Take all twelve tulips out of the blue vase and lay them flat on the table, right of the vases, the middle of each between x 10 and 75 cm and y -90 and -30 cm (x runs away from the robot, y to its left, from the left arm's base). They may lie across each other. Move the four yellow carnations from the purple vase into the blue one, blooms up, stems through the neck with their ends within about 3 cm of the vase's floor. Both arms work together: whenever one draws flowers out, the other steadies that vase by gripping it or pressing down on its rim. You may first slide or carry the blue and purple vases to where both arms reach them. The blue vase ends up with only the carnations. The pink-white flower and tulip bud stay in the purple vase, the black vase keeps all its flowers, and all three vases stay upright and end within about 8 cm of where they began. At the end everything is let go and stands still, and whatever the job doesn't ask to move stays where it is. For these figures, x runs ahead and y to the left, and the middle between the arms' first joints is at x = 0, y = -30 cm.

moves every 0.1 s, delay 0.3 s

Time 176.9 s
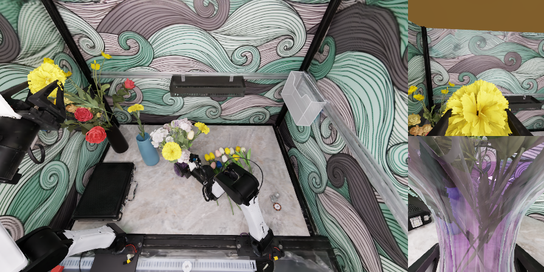C549 R472691375426496567567499574080 L418551330507474596600497492056

L504504505498500503500
L504503505
L503502503
hold
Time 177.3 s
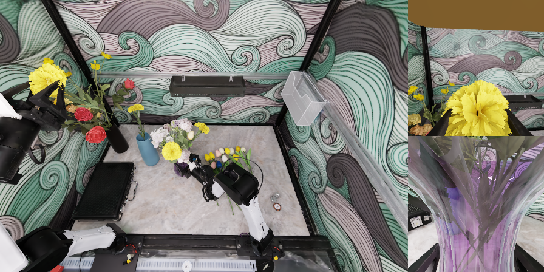C549 R472691375426496567567500574080 L418552331508475596600498491056

hold
L499499498
L499498498
L499499498
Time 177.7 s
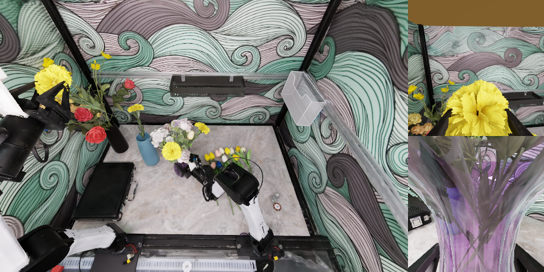C549 R472691375426496567567500574080 L419553332508477597600500491056

L500499498
L500499499
hold
L498499500
L498499500
L503502508499499500500
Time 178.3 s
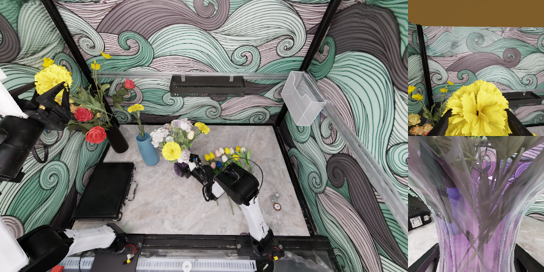C549 R472691375426496567567500574080 L419553332509477597600500490056

L509505516498500501500
L516512527496500503500
L522518535493500505500
L523519536493500505500
L523519536492500505500
L522520535492500505500
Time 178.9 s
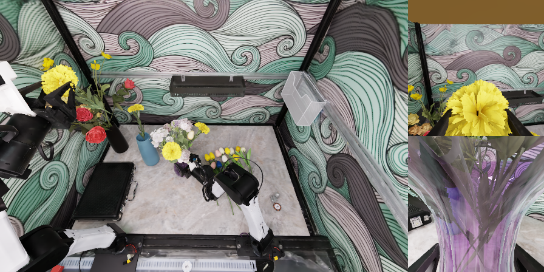C549 R472691375426496567567500574080 L421555335510479597600502491056

L518517529493500504500
L518518529493500505500
L520521532492500505500
L517519527493500505500
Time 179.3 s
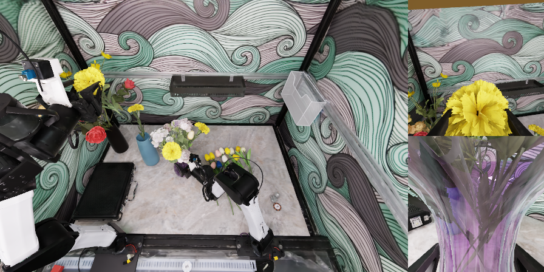C549 R472691375426496567567500574080 L429562347510489599599507490056

L518518529493500505500
L518517531493500504500
L514513525495500503500
L511519525494499504500
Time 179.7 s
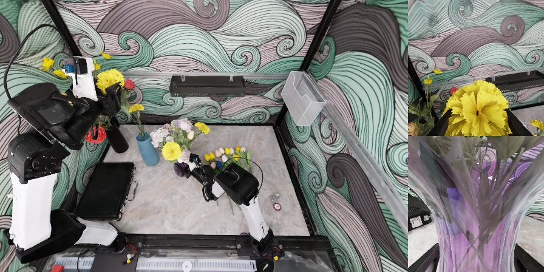C549 R472691375426496567567500574080 L436568358511498599599512489056

L507524525492498504500
L504520520494498503500
L504526526492498504500
L505531528491497505500
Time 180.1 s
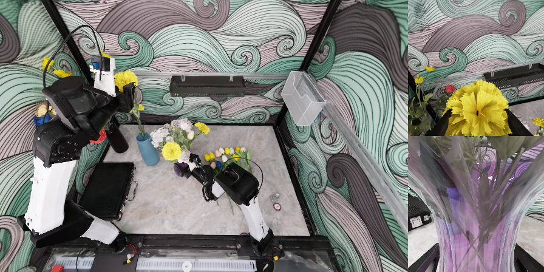C549 R472691375426496567567500574080 L441573366511505599598515489056

L506535532490497505500
L508540535489497506500
L504531526492498504500
L504530524492498504500
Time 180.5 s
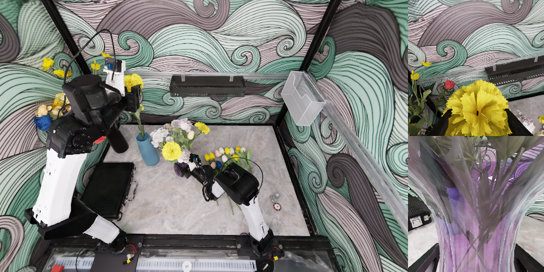C549 R472691375426496567567500574080 L442580373508511599598518490056

L505528524493499503500
L504521519495499502500
L510525525494501500500
L515524529495503497500
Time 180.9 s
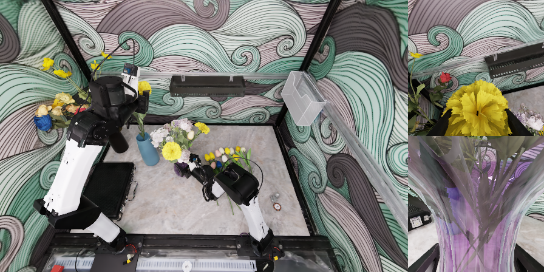C549 R472691375426496567567500574080 L445590381505521598597523490056

L506530531494503494500
L496534530493501492500
L492528522494500492500
L488523518496499491500
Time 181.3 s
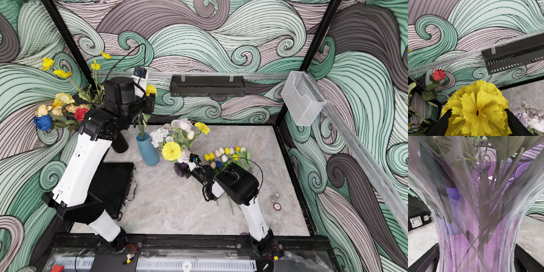C549 R472691375426496567567500574080 L448598387506528596596524487056

L486523517497499490500
L485522515497499490500
L483520512498499490500
L482515511500499489500
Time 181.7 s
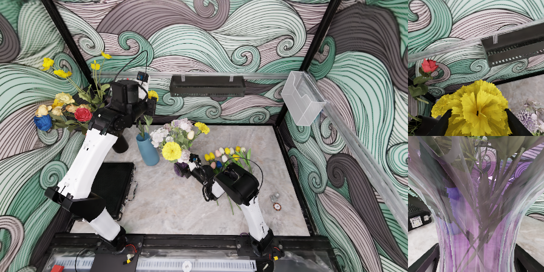C549 R472691375426496567567500574080 L444610395506536593597520487056

L485509508501499490500
L483510508502497492500
L482513508503496494500
L485509505503497495500
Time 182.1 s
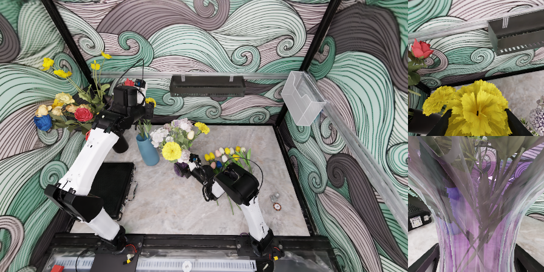C549 R472691375426496567567500574080 L438622400505543590598513488056

L488513500500498496500
L492515494499499497500
L494517491498499498500
L495508493
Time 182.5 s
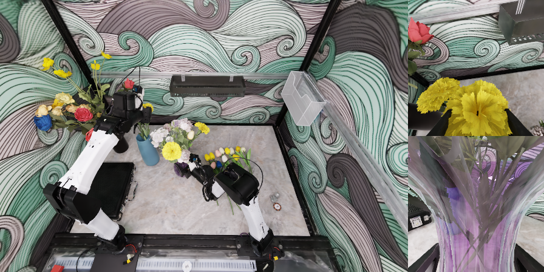C549 R472691375426496567567500574080 L433631402503546589599510491056

L496496498502498497500
L496495499501498497526
L496495499501498497526
L496495499501499498515
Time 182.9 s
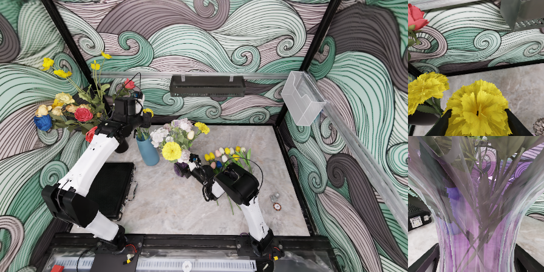C549 R472691375426496567567500574080 L432637400503549587599510490056

L496495499
L497495499
L498495499
L499484494
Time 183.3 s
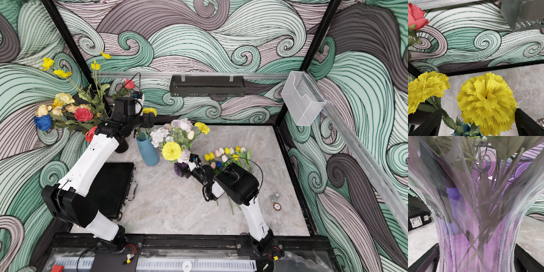C549 R472691375426496567567500574080 L431637400503549587599510491081

L499473489
L503458481
L506450475500502500500
L519464471497507503506
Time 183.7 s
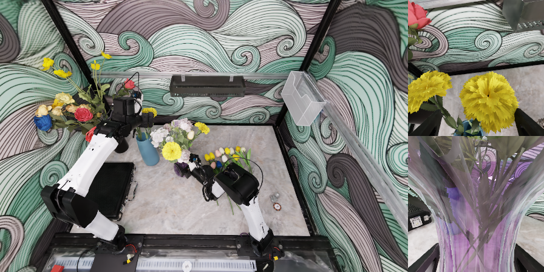C549 R472691375426496567567500574080 L431636400503549587599509492081

L531484471493511505506
L537505474489513508500
L539513476488514509500
L540514479489514510500
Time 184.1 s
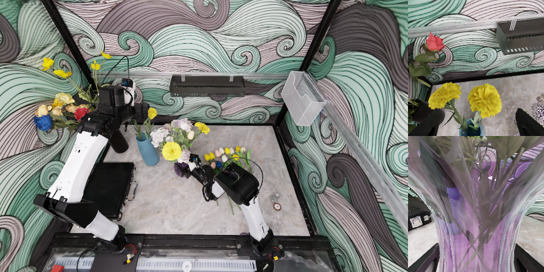C549 R472691375426496567567500574080 L432617393506543590599507490085

L541516481489515511500
L541520481490515511507
L541522480491515511507
L540523479491515511500
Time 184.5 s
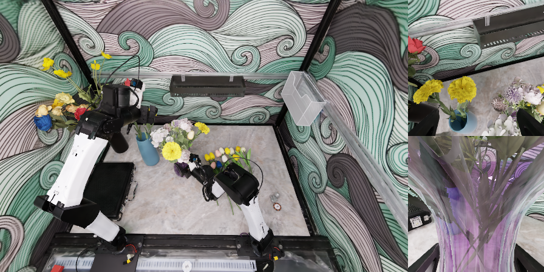C549 R472691375426496567567500574080 L444614384517548586596510476086

L540524480492515511500
L540525482493515510500
L539528482493515510500
L537530484493514510500
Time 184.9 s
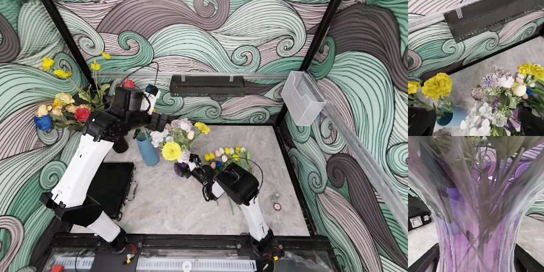C549 R472691375426496567567500574080 L457617377526555579591514460093

L534533487493512510500
L530532489493511509500
L525529492494509509500
L522526494495508508500
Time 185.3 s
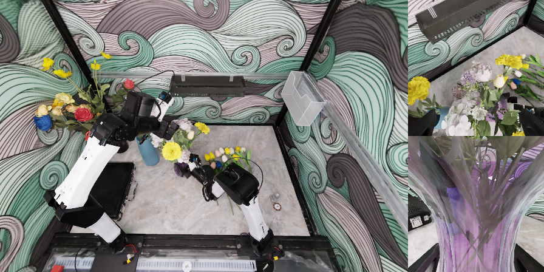C549 R472691375426496567567500574080 L467620370533559574584517448093

L516522496496506507500
L515522497496506507500
L514520497496505506500
L516520497496506506500
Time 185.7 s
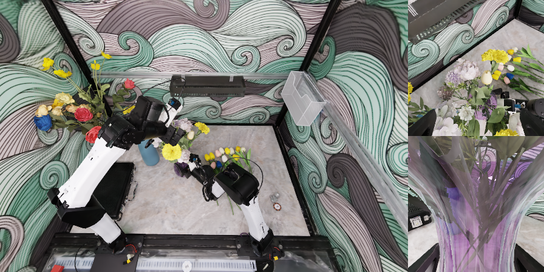C549 R472691375426496567567500574080 L473624367536562569579519442093

L516522496496506506500
L516522497496506506500
L516522497496506506500
L514517498497505505500
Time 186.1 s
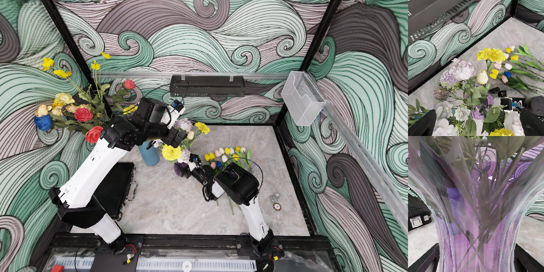C549 R472691375426496567567500574080 L475625366538563568577519439093

L512517499497504505500
L511517500497503505500
L510517501497503505500
L509516501497503505500
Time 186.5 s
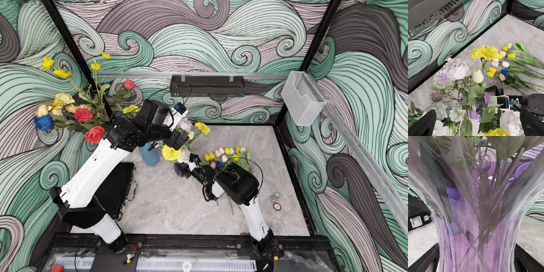C549 R472691375426496567567500574080 L477626364539564566575519437093

L509516501497503505500
L507514501498502505500
L504509500498502503500
L500503499
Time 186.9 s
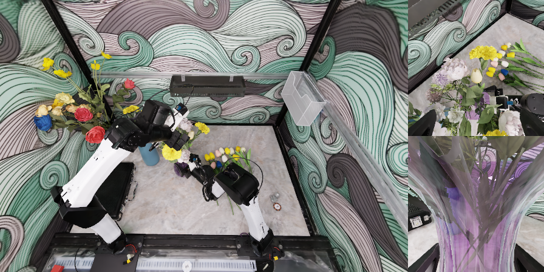C549 R472691375426496567567500574080 L478628365539565565574520436093

hold
hold
hold
hold
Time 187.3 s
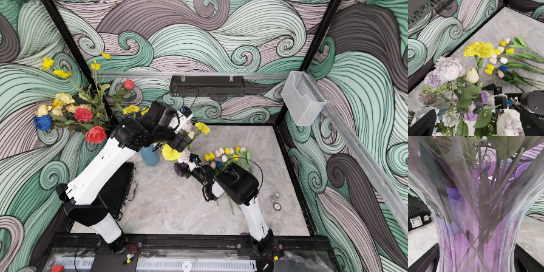C549 R472691375426496567567500574080 L480631364538568563572521434093

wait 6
L508501509
L517504517
L526509526
L530513531
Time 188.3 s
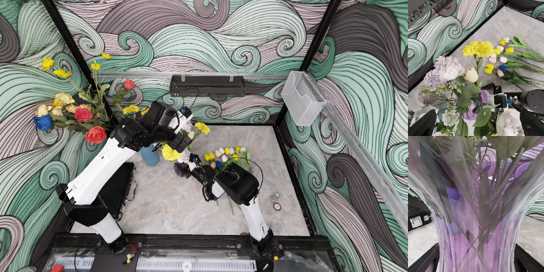C549 R472691375426496567567500574080 L480631364538568563572521434093

L528512530
L525514529
L522517528501499499500
L516515520
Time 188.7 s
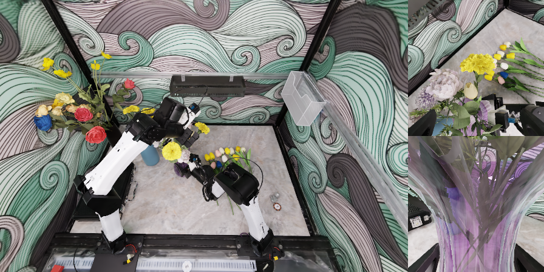C549 R472691375426496567567500574080 L488633373538568563572521434093

L514517520
L513517520
L513521521
L512527523
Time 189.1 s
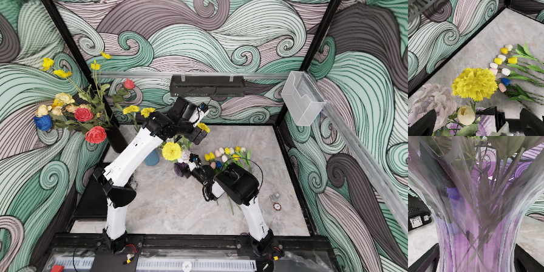C549 R472691375426496567567500574080 L495640380537569562572521434093

L508520519501500499495
L504512514501500499495
L501504510501500499494
L500502507501499499494
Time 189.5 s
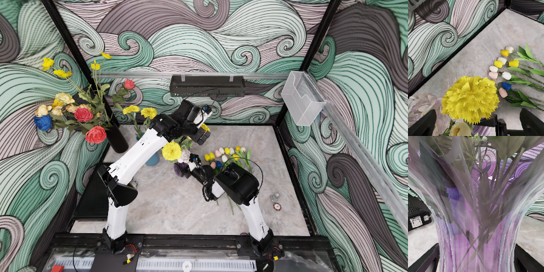C549 R472691375426496567567500574080 L499645384538568562572520433092

L500503506501499500494
L500503506501499500494
L499504506500499500494
L499505504500499500494
